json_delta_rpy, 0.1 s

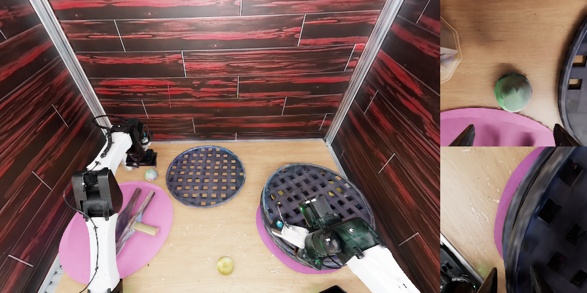R 149 -245 138, 23 10 -97, 86 -49 16, 33. L 507 329 90, 21 0 -98, 1 -100 0, 76. Camera -75 -27 796, 70 3 -71, 2 -100 -3

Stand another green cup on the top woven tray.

{"right": {"position": {"x": -0.2, "y": -0.3, "z": 3.1}, "rotation": {"roll": -0.1, "pitch": -0.2, "yaw": -0.2}}, "left": {"position": {"x": 1.8, "y": 0.0, "z": -3.4}, "rotation": {"roll": 0.1, "pitch": -0.1, "yaw": 0.1}, "grip": 0.81}}
